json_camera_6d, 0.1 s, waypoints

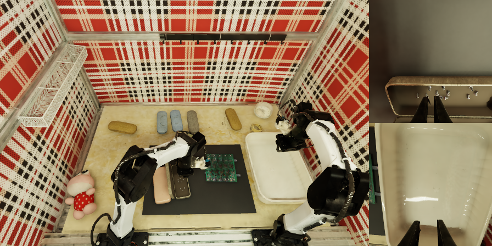R 420 113 848, -4 51 86, 99 -8 9, 19. L -5 231 909, -5 64 77, 15 76 -63, 9. Camera 895, 1 -64 -77
{"right": {"position": [0.420, 0.113, 0.848], "rotation": [-0.111, -0.859, 0.500, 0.993, -0.078, 0.087], "gripper": 0.019}, "left": {"position": [-0.005, 0.231, 0.909], "rotation": [0.986, -0.085, 0.140, 0.155, 0.763, -0.628], "gripper": 0.009}}

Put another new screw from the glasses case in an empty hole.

{"right": {"position": [0.419, 0.113, 0.847], "rotation": [-0.109, -0.858, 0.502, 0.994, -0.079, 0.080], "gripper": 0.020}, "left": {"position": [-0.006, 0.231, 0.907], "rotation": [0.987, -0.082, 0.140, 0.153, 0.762, -0.629], "gripper": 0.009}}
